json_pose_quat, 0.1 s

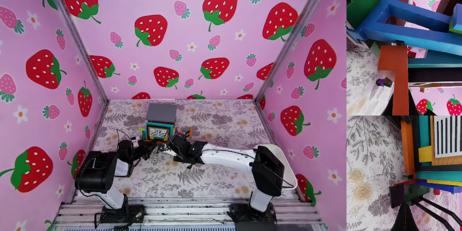R 284 42 115, 59 22 -77, 80 -21 55, 0. L 326 166 96, 62 -75 -24, 31 -5 95, 8. Camera -122 61 885, 64 0 -77, -1 -100 -1
{"right": {"position": [0.284, 0.042, 0.115], "rotation": [0.116, 0.712, 0.616, 0.316], "gripper": 0.000}, "left": {"position": [0.326, 0.166, 0.096], "rotation": [0.599, 0.709, 0.342, 0.145], "gripper": 0.008}}

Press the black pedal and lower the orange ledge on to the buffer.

{"right": {"position": [0.284, 0.044, 0.121], "rotation": [0.115, 0.711, 0.614, 0.322]}, "left": {"rotation": [0.599, 0.709, 0.342, 0.146], "gripper": 0.001}}
